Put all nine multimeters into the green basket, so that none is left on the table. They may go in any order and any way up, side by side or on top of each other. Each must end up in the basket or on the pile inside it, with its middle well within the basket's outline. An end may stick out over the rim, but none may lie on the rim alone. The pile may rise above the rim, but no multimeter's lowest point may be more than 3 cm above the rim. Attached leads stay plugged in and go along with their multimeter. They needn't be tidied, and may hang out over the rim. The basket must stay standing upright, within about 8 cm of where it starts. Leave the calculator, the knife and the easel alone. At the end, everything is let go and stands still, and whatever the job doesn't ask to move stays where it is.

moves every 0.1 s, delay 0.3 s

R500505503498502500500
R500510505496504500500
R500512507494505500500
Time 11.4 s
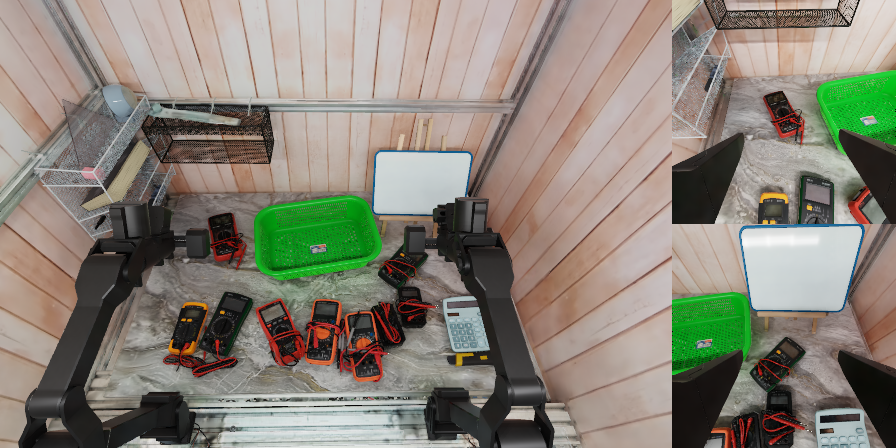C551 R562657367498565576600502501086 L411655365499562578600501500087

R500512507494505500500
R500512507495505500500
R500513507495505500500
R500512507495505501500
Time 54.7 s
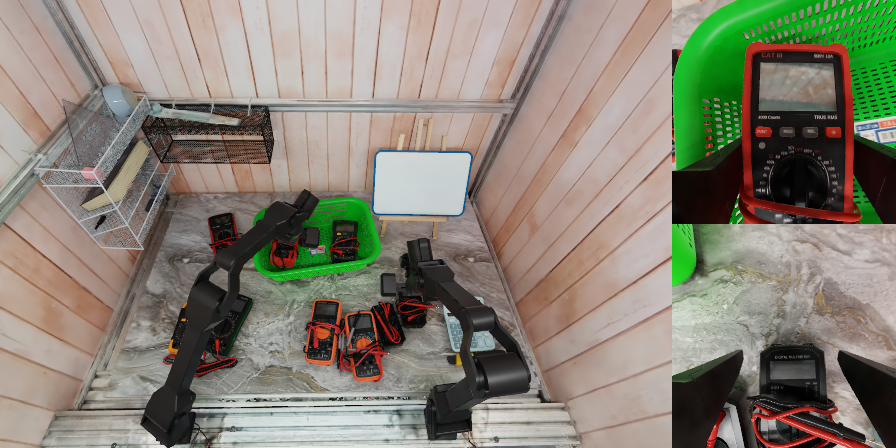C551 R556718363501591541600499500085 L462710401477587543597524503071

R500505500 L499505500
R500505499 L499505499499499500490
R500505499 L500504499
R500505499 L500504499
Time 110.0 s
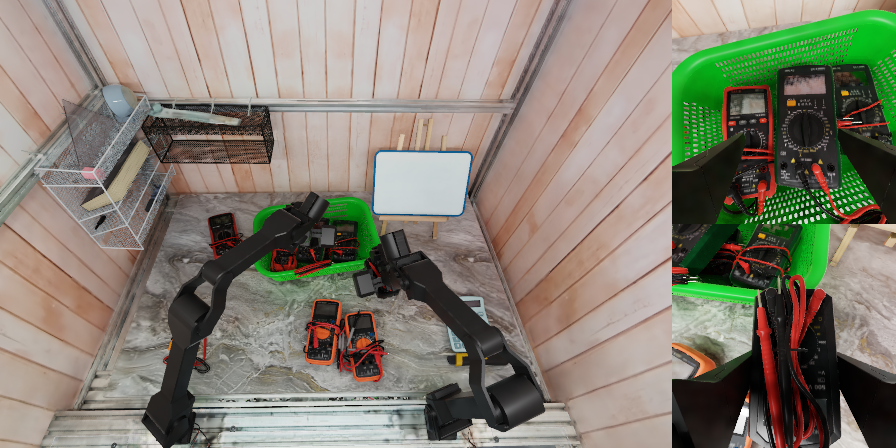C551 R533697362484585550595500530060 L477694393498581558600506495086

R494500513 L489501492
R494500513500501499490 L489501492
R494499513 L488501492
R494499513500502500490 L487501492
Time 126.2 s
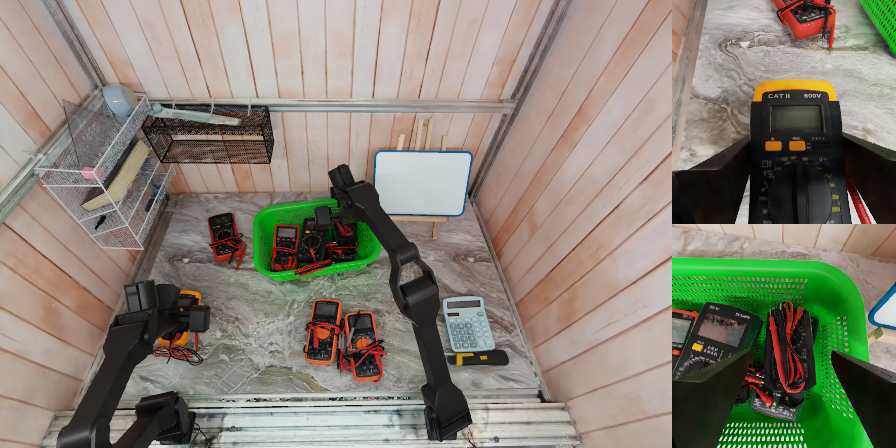C551 R509695408492588548598499518073 L401707340496579561600506499064

R497502489499502499513 L507497509
R496501486499502499507 L509496511500499500490
R496501486 L508496511
R497500487499502499500 L509496510
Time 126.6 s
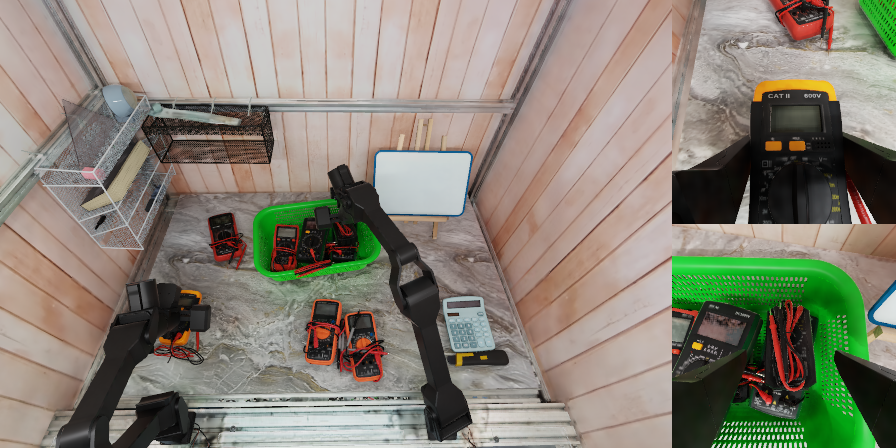C551 R509695406494588547599498517088 L403706342497579561600505498064

R497501487 L508496510500499500490
R497501486500502499500 L508496511
R497502486499502499500 L508497511
R497501487 L509497511500499500490
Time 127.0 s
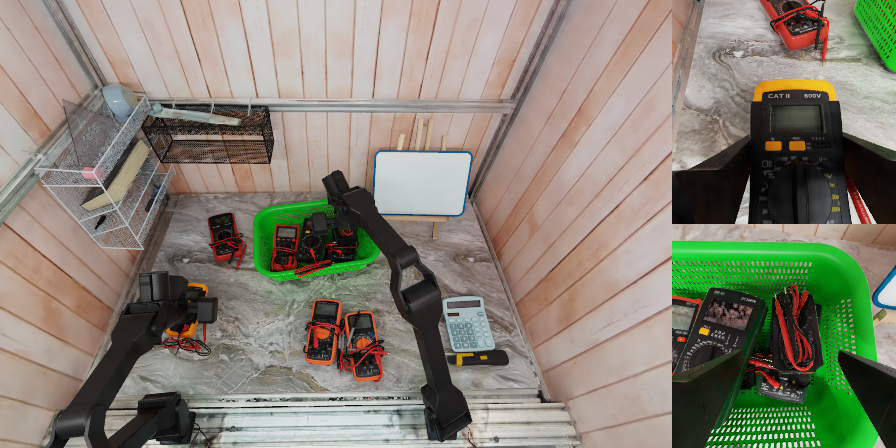C551 R508695402496588546599497515086 L406705346496579561600506499064

R496500487500502499500 L508496510
R497501486 L508495511
R497501486499502499500 L508496511500499500490
R496501486499502499500 L509496511
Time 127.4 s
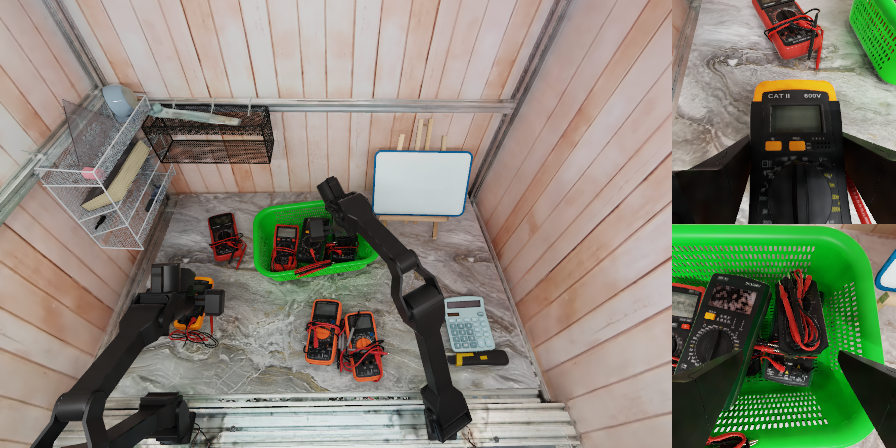C551 R507695396498589546599496513086 L409704350495579561600505501064

R496500487499502499500 L509497510500498500490
R496501486499502499500 L509496511
R497501486499502499500 L508496511
R497501486 L508495511500499500490
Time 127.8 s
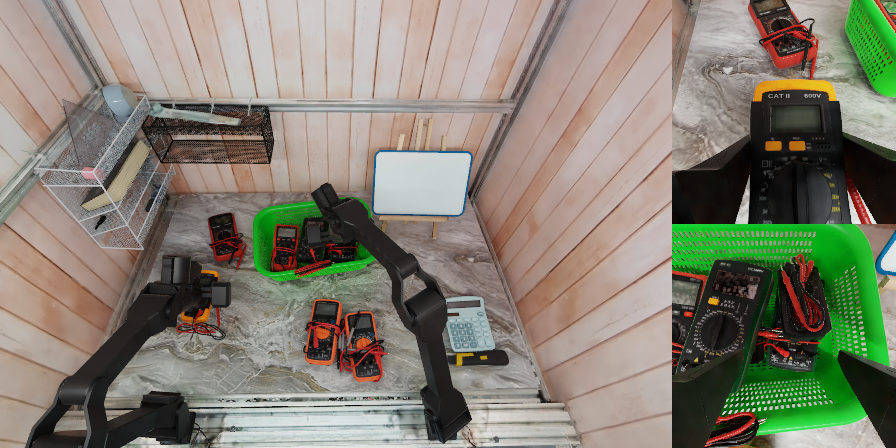C551 R505695390501589545599494510086 L413702355495579560600505502064

R497501486500502499500 L509496510
R497501486499502499500 L509496510
R497500487499503499500 L509496511499499500490
R497501487 L509496511
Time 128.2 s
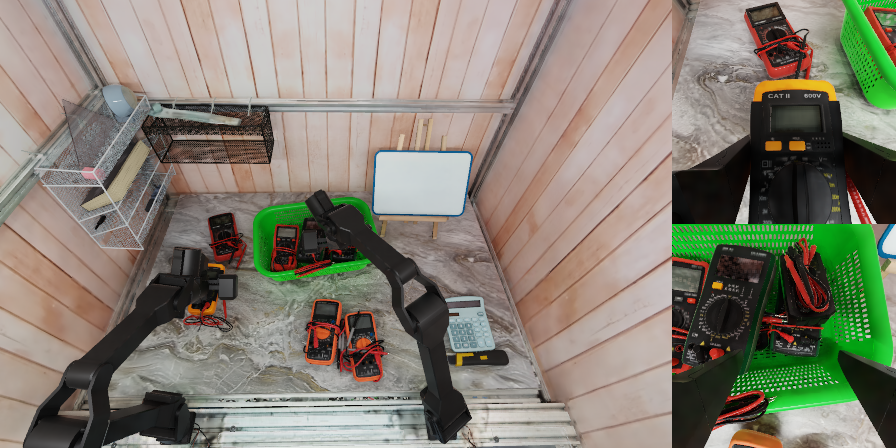C551 R504696385503590544599493508086 L416701358494579560600505503064

R497501486500502500500 L509496511
R496502486499502499500 L508497510500499501490
R497501487 L509496510
R497501487499502499500 L508496510
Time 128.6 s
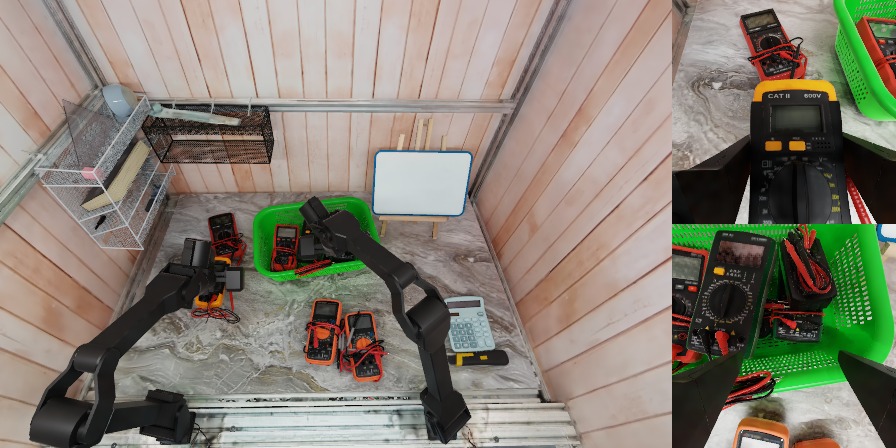C551 R503696379506590543600492505086 L420699363493580560600505504064

R497502486 L509496511500499500490
R497501486499502499500 L509496511
R497502486 L509496511
R496503486499502499500 L508496511500499500490
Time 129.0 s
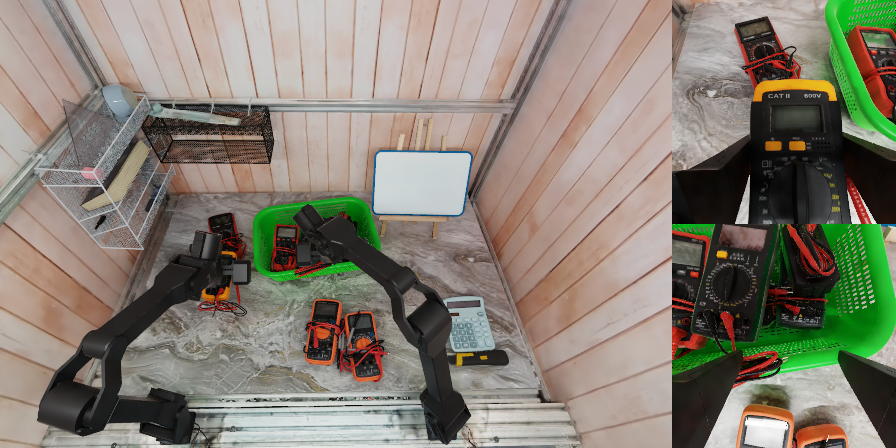C551 R502696374508590542600490502086 L424698367492580559600506506064

R496504486499502499500 L508496510
R496505486499502499500 L509496510
R497506487 L509496510500499500490
R497506487499502500500 L509496511
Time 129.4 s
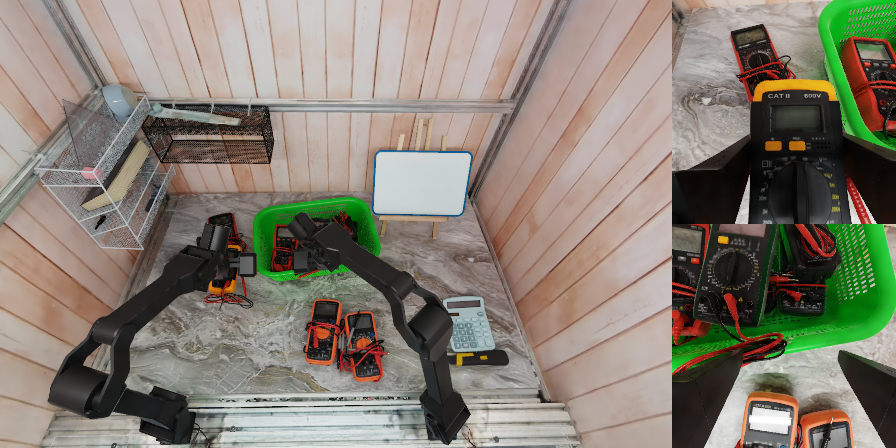C551 R500697368510590541599489499086 L427696372491580559600506507064

R497506488499502500500 L508496511500498500490
R497506488499502499500 L508496511
R498506488499502499500 L509497510
R498506488 L509496510
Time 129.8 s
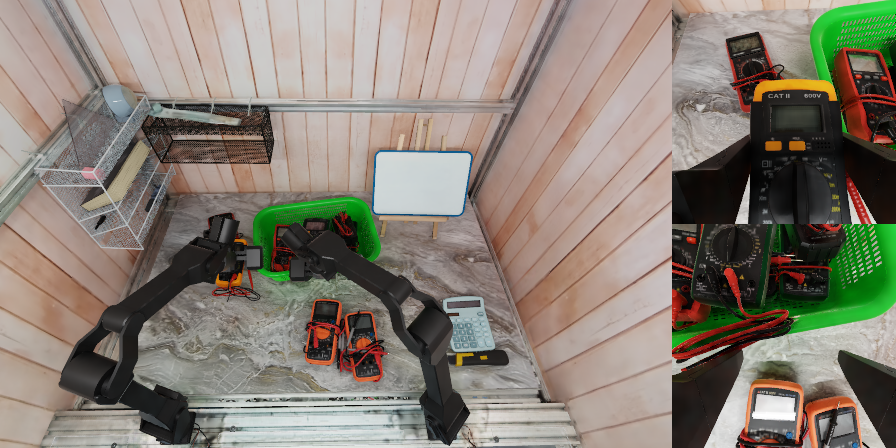C551 R499699363512591540599489497086 L431695376491580559600506508064

R497507488500502499500 L509496510499499500490
R497507488500502499500 L509495511
R497506488499502500500 L508496511
R498506490 L508496511500499500490
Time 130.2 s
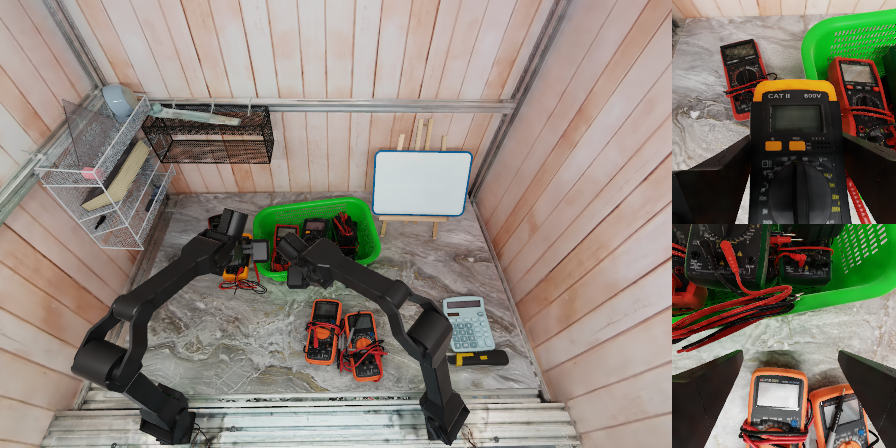C551 R498701359514591539599487495086 L435694380490580559599506509064

R498504492499501499500 L508495511
R499503494 L509495511
R499502495 L509496510500499500490
R499502496 L509497510
